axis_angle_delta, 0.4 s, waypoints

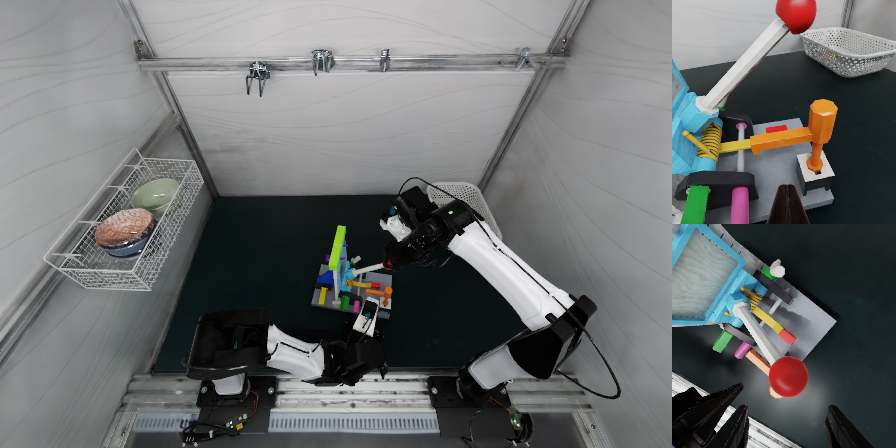R 261 -114 243, 21 26 -94, 46 -88 -14, 48. L 176 -52 122, 90 -37 -25, -38 -92 -3, 0. Camera -134 37 862, 65 1 -76, 0 -100 -1

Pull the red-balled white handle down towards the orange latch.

right position: 0.1 0.0 0.1; rotation: -0.16 -0.98 -0.11 0.6; gripper: 4.9
left position: 0.4 -0.3 0.5; rotation: -0.60 -0.44 0.66 2.2
